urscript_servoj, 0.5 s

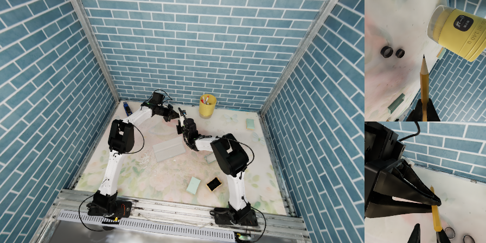R joints 33 120 68 34 9 2, 496 -10 115, 87 38 -31, 40 -92 1, 19. L joints -17 142 122 -28 49 -74, 535 2 119, 19 -85 -50, 50 -35 79, 7. Camera -122 -42 861, 64 2 -77, 5 -100 2
servoj([0.5722, 2.0904, 1.1858, 0.5864, 0.1601, 0.0429]) # right
rq_move(203) # right
servoj([-0.3047, 2.4754, 2.1347, -0.4933, 0.8479, -1.2943]) # left
rq_move(237) # left

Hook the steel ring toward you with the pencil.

servoj([0.5710, 2.1299, 1.1697, 0.6643, 0.1756, 0.0446]) # right
rq_move(205) # right
servoj([-0.3031, 2.4863, 2.1588, -0.5369, 0.8536, -1.2872]) # left
rq_move(255) # left
